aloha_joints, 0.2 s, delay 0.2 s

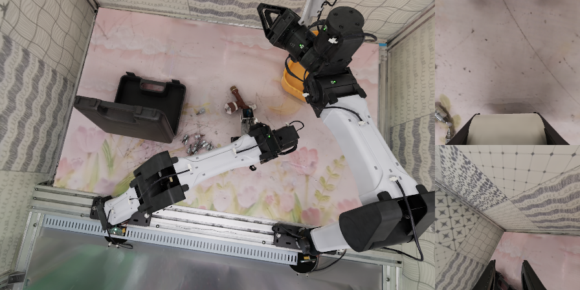R joints 19 109 93 9 -26 42, 530 -54 319, 71 69 -12, 42 -56 -72, 27. L joints -60 136 116 -69 -15 -72, 272 -70 30, 21 12 -97, 23 -97 -7, 60. Camera 140 3 738, 17 2 -99, 14 -99 0
[-1.039, 2.382, 2.020, -1.204, -0.264, -1.257, 0.67, 0.324, 1.900, 1.623, 0.151, -0.449, 0.740, 0.30]

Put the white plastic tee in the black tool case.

[-0.966, 2.315, 2.115, -1.407, -0.255, -1.428, 0.21, 0.324, 1.900, 1.623, 0.151, -0.449, 0.740, 0.30]
